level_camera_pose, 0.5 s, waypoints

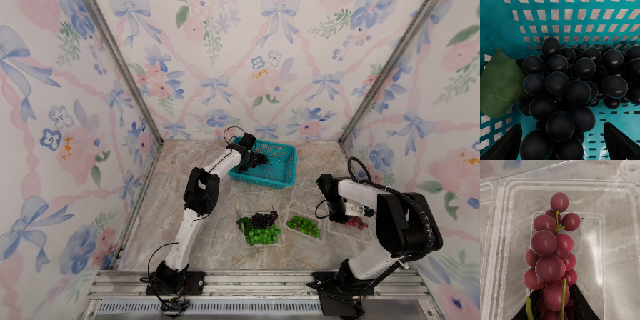R 456 759 281, 52 83 -17, -32 1 -95, 27. L 31 747 597, 12 86 50, 97 0 -23, 80. Camera 797, 0 78 63, 100 0 0
R614690320552583483468501405027 L508687399512586550597500477080

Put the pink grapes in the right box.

R614691320553583483469501405058 L507693400510587549597501478040
